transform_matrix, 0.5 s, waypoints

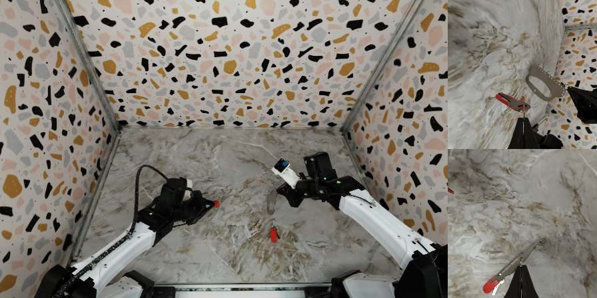R 300 -139 157, 39 51 -77, 76 -65 -4, 2. L 259 97 135, 45 -70 -56, 24 -50 83, 2. Camera -115 75 875, 64 -2 -77, -1 -100 2
right matrix: 0.524 0.756 0.393 0.300 0.564 -0.654 0.505 -0.139 0.638 -0.043 -0.769 0.157; gripper: 0.002
left matrix: 0.859 0.241 0.452 0.259 0.509 -0.504 -0.697 0.097 0.060 0.829 -0.556 0.135; gripper: 0.002

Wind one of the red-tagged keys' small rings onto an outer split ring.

right matrix: 0.588 0.722 0.364 0.327 0.617 -0.692 0.374 -0.084 0.522 0.005 -0.853 0.142; gripper: 0.000
left matrix: 0.857 0.226 0.463 0.261 0.510 -0.495 -0.704 0.096 0.069 0.839 -0.540 0.139; gripper: 0.000
